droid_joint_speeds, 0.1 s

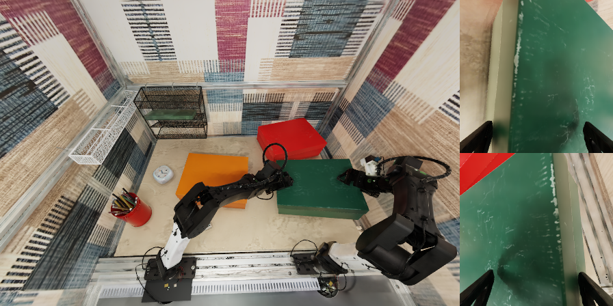R joints -44 81 73 -63 -28 -17, 273 -463 183, 51 13 -85, -30 -90 -32, 91. L joints -56 123 91 -6 11 -64, 312 -203 113, 28 -75 -60, -6 -63 77, 93. Camera -42 57 796, 63 -1 -78, -3 -100 -1

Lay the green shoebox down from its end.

[-0.11, 0.09, -0.32, 0.15, -0.21, 0.01, 0.01, 0.06, -0.10, -0.11, -0.07, 0.06, 0.05, 0.00]
